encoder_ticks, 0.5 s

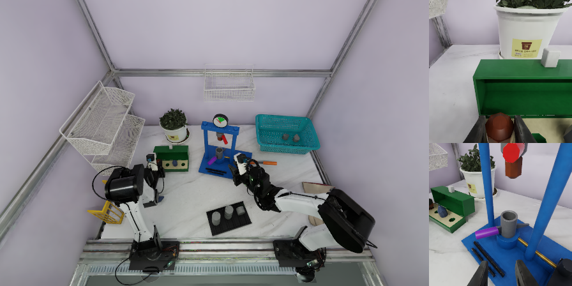R joints 43 84 32 37 10 3, 327 -36 158, 81 52 -26, 54 -84 0, 29. L joints 13 113 22 78 11 3, 411 357 62, 98 1 -22, 1 -100 0, 28. Camera -117 57 869, 63 -1 -77, -1 -100 0
2539,2999,2408,2470,2162,2078,29,2191,3330,2303,2934,2172,2079,28

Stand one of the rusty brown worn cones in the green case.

2539,2999,2408,2470,2162,2078,28,2191,3330,2307,2920,2172,2079,17
